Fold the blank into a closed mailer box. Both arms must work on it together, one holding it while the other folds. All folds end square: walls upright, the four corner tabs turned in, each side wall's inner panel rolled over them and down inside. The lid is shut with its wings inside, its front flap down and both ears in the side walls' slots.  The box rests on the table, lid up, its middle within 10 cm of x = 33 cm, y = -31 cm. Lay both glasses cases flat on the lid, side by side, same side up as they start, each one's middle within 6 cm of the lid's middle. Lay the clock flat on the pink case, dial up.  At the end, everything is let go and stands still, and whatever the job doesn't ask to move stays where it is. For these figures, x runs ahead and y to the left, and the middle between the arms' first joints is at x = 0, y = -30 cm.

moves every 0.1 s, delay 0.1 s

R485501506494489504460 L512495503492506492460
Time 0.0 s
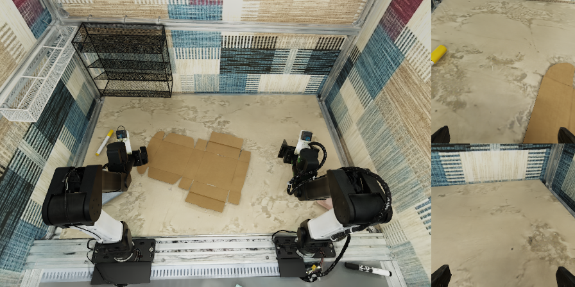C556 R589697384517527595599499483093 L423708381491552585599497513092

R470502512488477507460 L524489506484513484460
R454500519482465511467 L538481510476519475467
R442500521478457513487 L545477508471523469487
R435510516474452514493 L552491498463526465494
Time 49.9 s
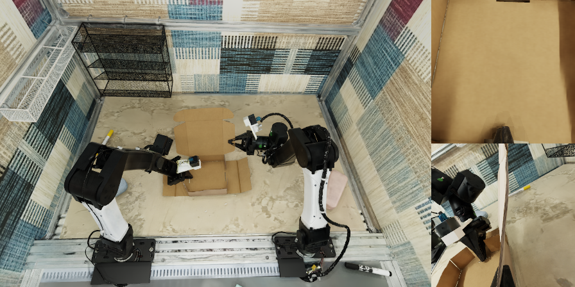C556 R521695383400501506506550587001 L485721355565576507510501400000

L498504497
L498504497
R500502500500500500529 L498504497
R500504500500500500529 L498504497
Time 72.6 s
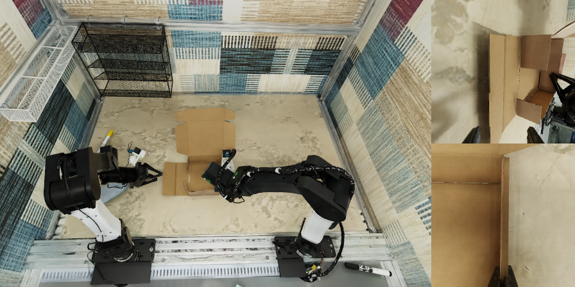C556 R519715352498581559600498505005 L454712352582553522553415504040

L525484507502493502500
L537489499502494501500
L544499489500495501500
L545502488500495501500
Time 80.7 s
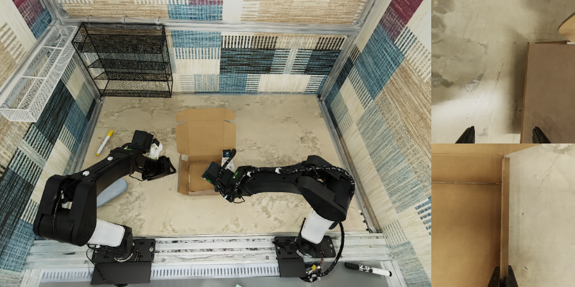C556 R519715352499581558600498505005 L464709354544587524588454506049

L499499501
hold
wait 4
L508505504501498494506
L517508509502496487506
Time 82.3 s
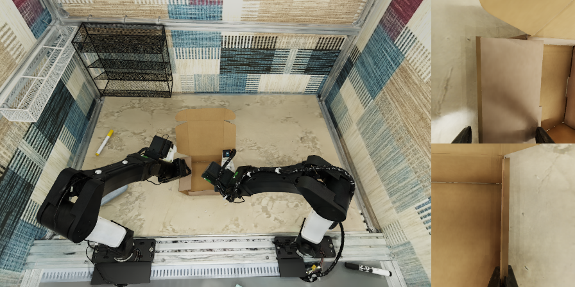C556 R519715352499581558600498505005 L479711354546584528587451505055

L517499506500497514500
L521500504500499512500
L506505502499497512500
L490509500498495513500
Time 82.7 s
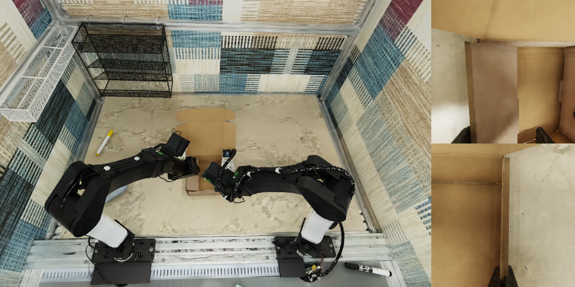C556 R519715352499581558600498505005 L487709355537588530592461502055

L480511500498494518495
L479511500498495523495
L483511501499497526500
L484512501499498527500
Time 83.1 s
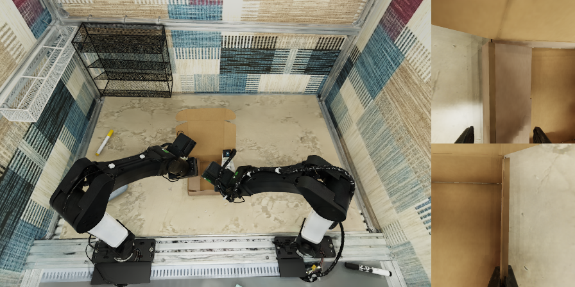C556 R519715352499581558600498505005 L484710355523592531597475504050

L487515500498498524500
L491516500497499521500
L492512500498498515500
L492508499498498510500
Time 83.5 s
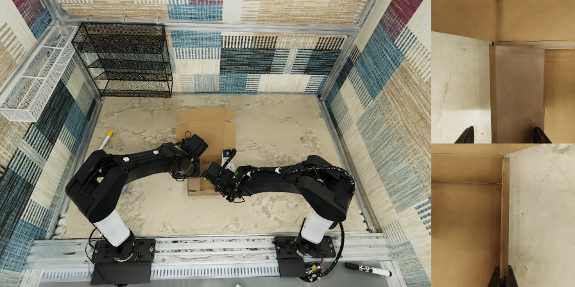C556 R519715352499581558600498505005 L484713356505595530600494503050

L491505499499498507500
L492505499499498506500
L493504499499498505500
L494505499498498505500
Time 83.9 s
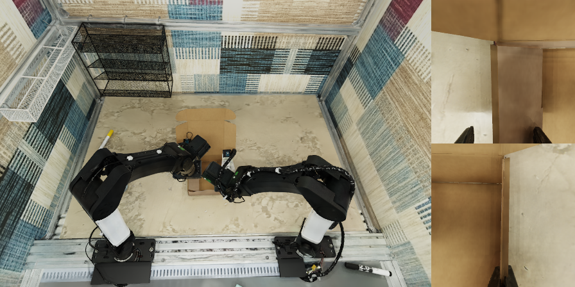C556 R519715352499581558600498505005 L483714356502595530600497503050

L495504499498498504500
L497504499499499503500
L498502499
hold
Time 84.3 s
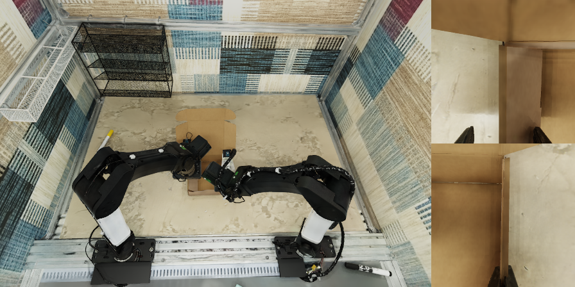C556 R519715352499581558600498505005 L482715356498596529600501505050

hold
hold
L500501500500500500460
L500501500500500500460
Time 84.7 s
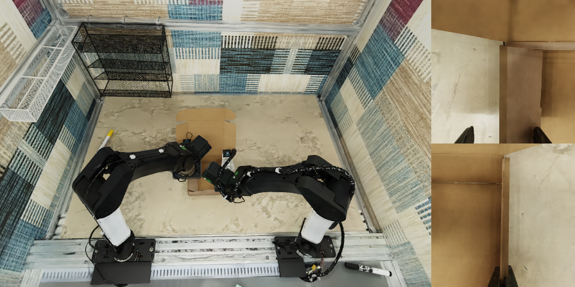C556 R519715352499581558600498505005 L482715356498596530600501505041

L500501500500500500475
L500500500499500500494
hold
hold
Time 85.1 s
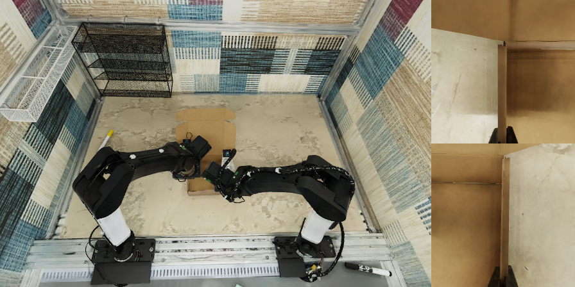C556 R519715352499581559600498505005 L482715356497596529600501505005

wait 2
L501500500500500499506
hold
R506503496498500497525
R511505493496500495525
R509491493497499495515
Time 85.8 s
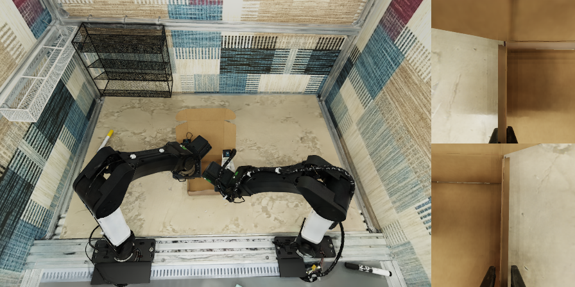C556 R519715352499581558600497505022 L482715356497596529600502505005

R505476495499498497500
R490456506506490500500
R473436517513482504500
R479438525520470500500
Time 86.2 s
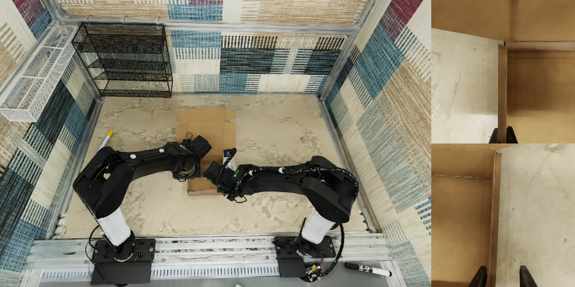C556 R521711352500582557599493509030 L482715356497596529600502505005

R492446530526460494500
R511458532532454488500
R521463534536450485500
R517461534539447485500
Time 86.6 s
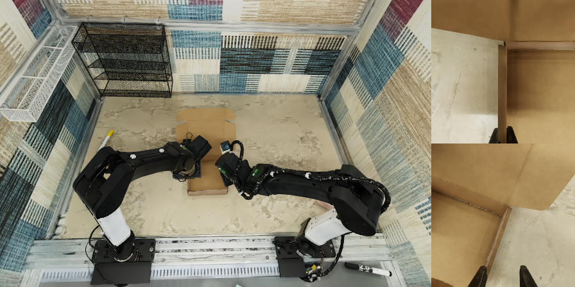C556 R524700359483570569590482540030 L482715356497596529600501505005

R511454536542445487500
R502452538543445486522
R497454539544445485522
R485459538543443484512
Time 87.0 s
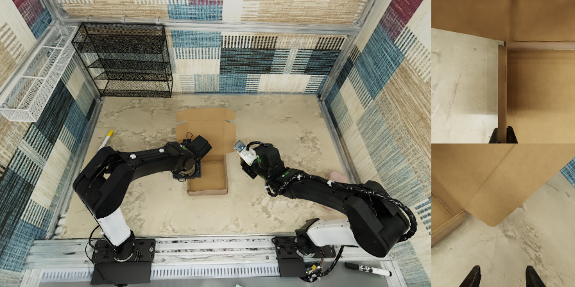C556 R538696371464554576563454563046 L482715356497596529600501505005

R479468536540443483500
R475467542538446485500
R475457549538449488500
R478452548535459492500
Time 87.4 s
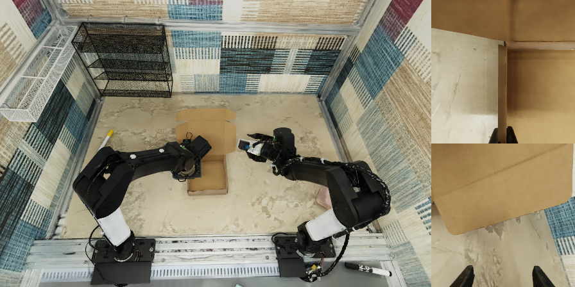C556 R538695387440544566521429567052 L482715356497596529600501505005

R483456541529468495500
R486471519519478497500
R488483503511485499500
R491491494505490500500
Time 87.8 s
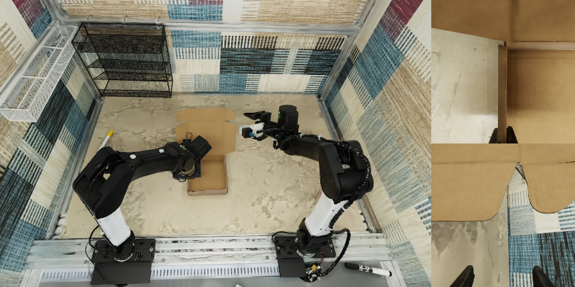C556 R536685402427533559501413550052 L482715356497596529600501505005

R493491495503493501500
R494492497502494501500
R494491497502495502500
R495491499502496502500
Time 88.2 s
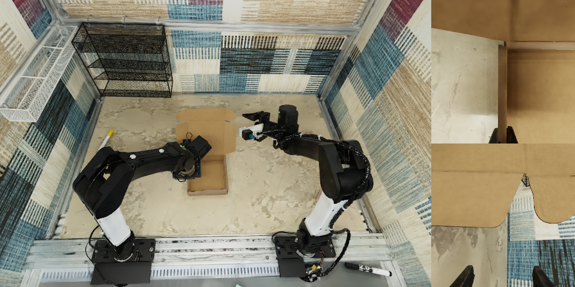C556 R535685400424533556498412548052 L482715356497596529600501505005

R497492500502498501500
R498494501
R499496501
R500498500
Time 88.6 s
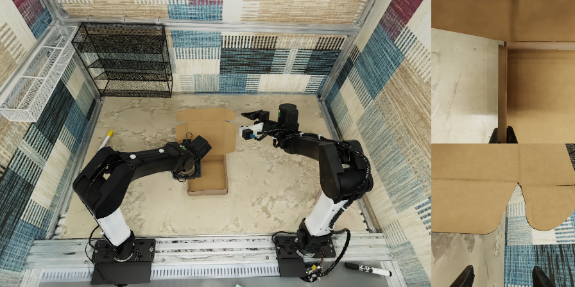C556 R534683400422531554498412547052 L482715356497596529600501505005

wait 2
R492499502500501500500 L498500501
R484499505499503500500 L497500502
R476499502499502500500 L498500502
R474501500 L498500501
R480503498498503500500 L498500501
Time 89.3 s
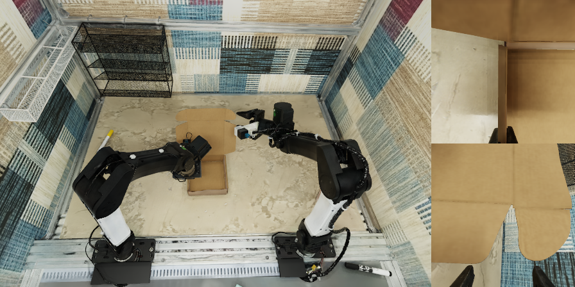C556 R528681399421531553497411546052 L482715356497596529600501505005

R484502497498503500500 L498500501
R491499496498503501500 L498500501
R496497494499503501500
R500492493500504502500
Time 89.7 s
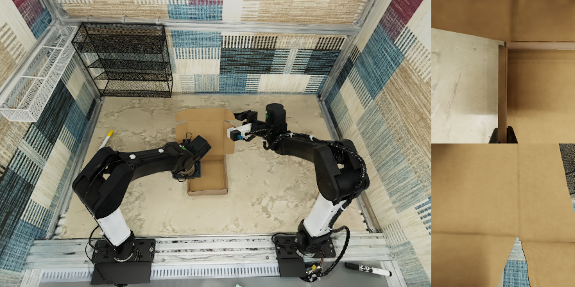C556 R522682397421532552496412547052 L482715356498596529600501505005

R501488492501505504500
R500483491502506506500
R500481492503507509500
R500481493502509512500
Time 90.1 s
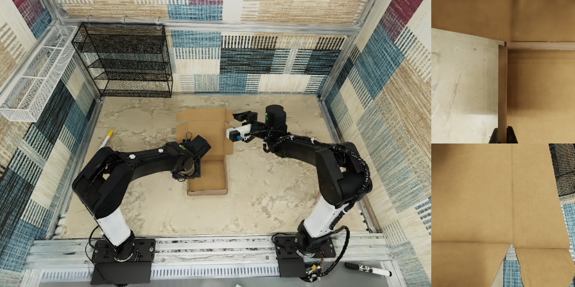C556 R521679395421529554499412547052 L482715356498596529600501504005

R501481493502510514500
R500482493502511516500
R499483493502512518500
R496492490500510516500
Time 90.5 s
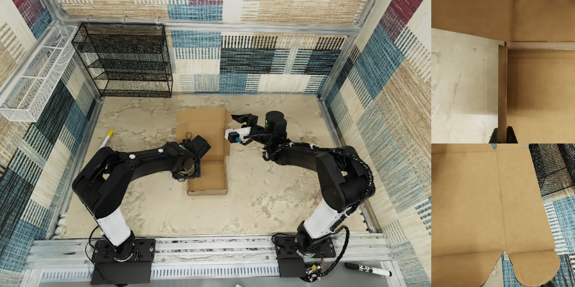C556 R520677392422521559512412547052 L482715356498596529600501504005

R493500488498508514500
R495499491499505510500
R498499495500503507500
R521504497495511505500
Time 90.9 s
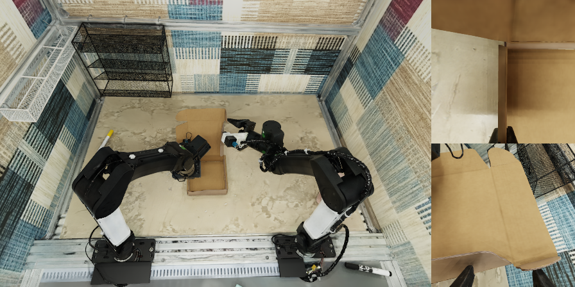C556 R517677388422513561523415547052 L482715356498596529600501504005

R541513494490518505500
R549525487479530507500 L496501496498500503525
R547526485472540510500 L492503491496500504525
R535533473465546513500 L493490491497500504515
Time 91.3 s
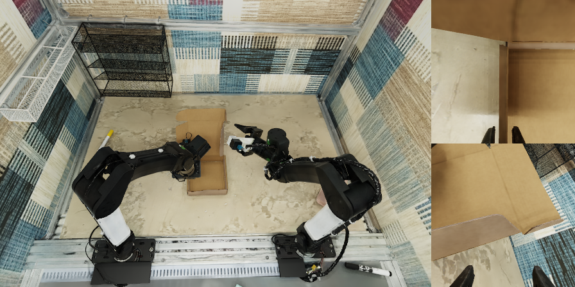C556 R526681384432518571534422552052 L481715356497596528600501505022

R528544460460549514500 L497476494498501503500
R528550452457551515500 L505460508506507501500
R532550451457554514500 L515445525514514498500
R530546453458555514500 L509447531523526500500
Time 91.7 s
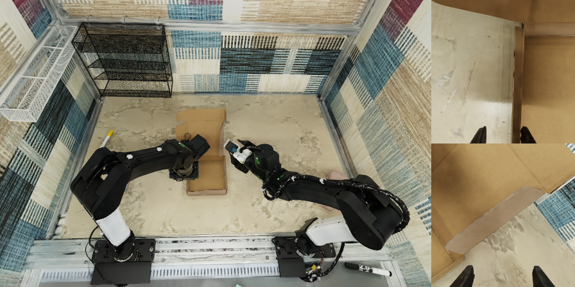C556 R526689369455539580562449560052 L479711354494597525600505502030

R524538457460554514500 L500454531528536504500
R512529465463553514488 L486463527532543508500
R503531469463552512488 L479466527535548511500
R493529480469545510493 L479463531539550511500
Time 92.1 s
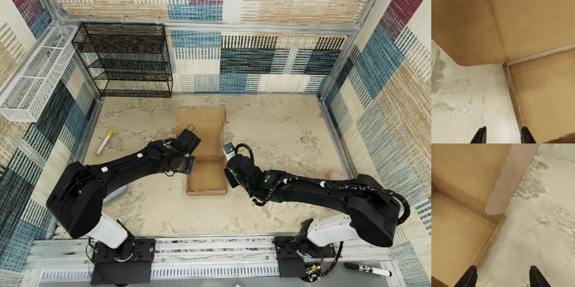C556 R523697356479567571589484542044 L476701359504589546596510472030

R486523489475539510500 L485458534543552510500
R492524495484528507500 L493454538545552510500
R497527497491519505500 L499452539547553511500
R510535493494511499500 L506452542547553512522
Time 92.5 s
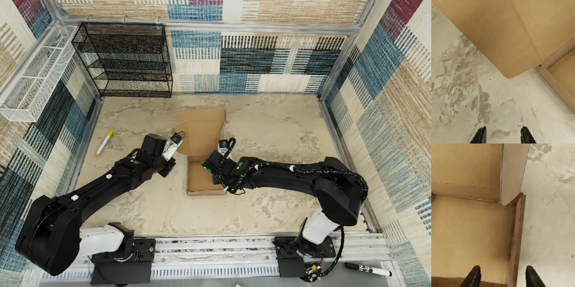C556 R515703354492581558599501512040 L462696365519573566575533443030

R516540493496507495500 L511453542547553513522
R515531494497504495500 L519456542546554513512
R512521497499503496500 L523464540544554513500
R507509500501503498466 L523465543541551511500
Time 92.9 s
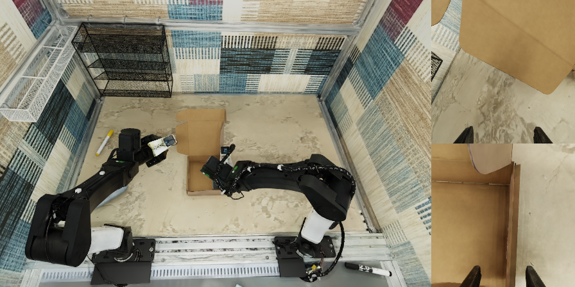C556 R517712352496585553600500507040 L458692377542554573542559431052

R507506501502503498466 L520459548541548509500
R508506500501503497485 L516455548537538506500
R508506500501502497500 L512459541532530505500
R508506500501502497500 L513469523523521503500
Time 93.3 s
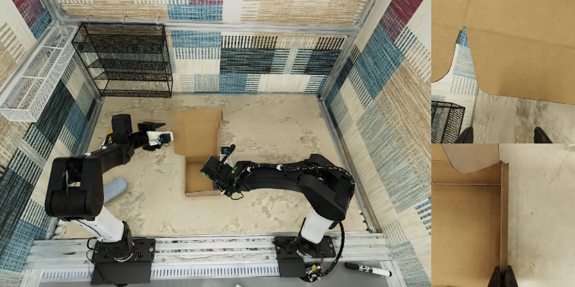C556 R517713352496585553600501506005 L459688392564541565511579440052

R508506500501502497500 L512477511516514501500
R508506500500502497500 L511482503510510500500
R508506500500502497500 L509485503508507499500
R508506500500502497500 L508485504507506499500
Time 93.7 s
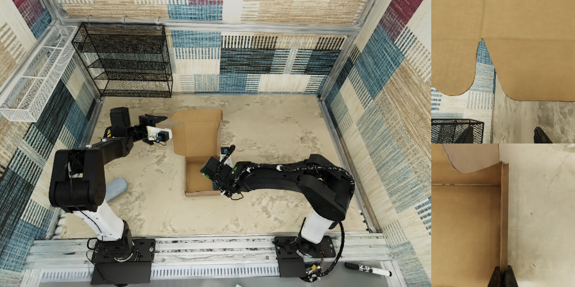C556 R517713352496584554600501506005 L461685395570536562503585448052

R508506500500502497500 L507486504506505498500
R508506500500501497500 L506488504505504499500
R508506499500501497500 L505492503504503499500
R508506499499501497500 L503496501
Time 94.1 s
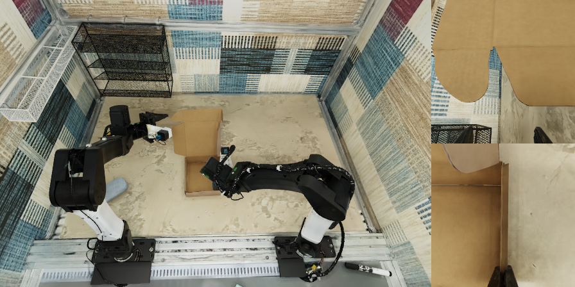C556 R517713352496584555600501506005 L462682396572532561502588452052

R507506498499501497500
R507506498499501497500
R507506498499501497500
R507506499499501497500
